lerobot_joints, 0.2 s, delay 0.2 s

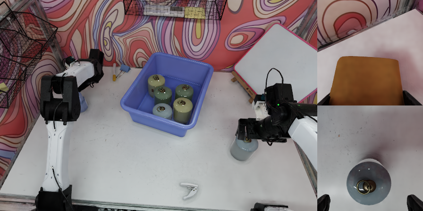R joints 1 69 57 -57 0 0, 264 -304 140, 36 0 -93, -1 -100 0, 93. L joints 0 143 119 -41 -46 -50, 556 428 53, 28 72 -64, 89 -43 -10, 75. Camera -123 -3 736, 64 4 -77, 6 -100 0
{"right_j1.pos": 0.5, "right_j2.pos": 69.3, "right_j3.pos": 57.0, "right_j4.pos": -57.2, "right_j5.pos": 0.1, "right_j6.pos": -0.1, "right_grip.pos": 99, "left_j1.pos": 0.2, "left_j2.pos": 142.6, "left_j3.pos": 118.6, "left_j4.pos": -41.3, "left_j5.pos": -45.5, "left_j6.pos": -49.8, "left_grip.pos": 80}

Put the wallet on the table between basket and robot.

{"right_j1.pos": 0.5, "right_j2.pos": 69.3, "right_j3.pos": 57.0, "right_j4.pos": -57.2, "right_j5.pos": 0.1, "right_j6.pos": -0.1, "right_grip.pos": 100, "left_j1.pos": -3.3, "left_j2.pos": 132.8, "left_j3.pos": 112.1, "left_j4.pos": -36.7, "left_j5.pos": -48.6, "left_j6.pos": -46.9, "left_grip.pos": 59}
